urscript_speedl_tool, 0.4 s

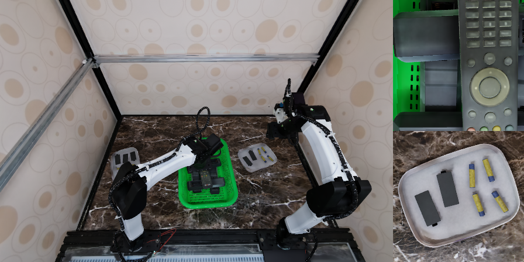R 353 610 497, -1 91 41, 100 0 3, 61. L 18 731 403, 2 95 30, 99 -6 13, 60. Camera 881, 1 76 65, 100 -1 0

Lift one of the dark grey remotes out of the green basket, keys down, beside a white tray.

speedl(in_tool([0.000, 0.000, 0.000, 0.00, 0.00, 0.00]), a=5) # right
rq_move(90) # right
speedl(in_tool([-0.013, 0.032, 0.011, 0.00, 0.01, -0.02]), a=5) # left
rq_move(90) # left
